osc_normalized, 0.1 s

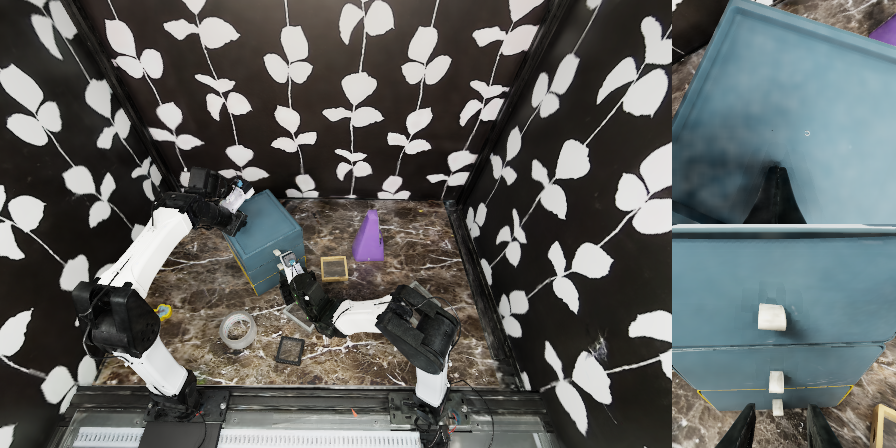R 324 77 135, 78 53 -33, 55 -83 -2, 38. L 428 208 234, 49 -30 -82, -53 -85 0, 0. Camera -124 -57 904, 64 -1 -77, 1 -100 2

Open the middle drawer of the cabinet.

[0.000, 0.000, 0.000, 0.000, 0.000, 0.000, 0.20, 0.000, 0.000, 0.000, 0.009, -0.005, 0.000, 1.00]
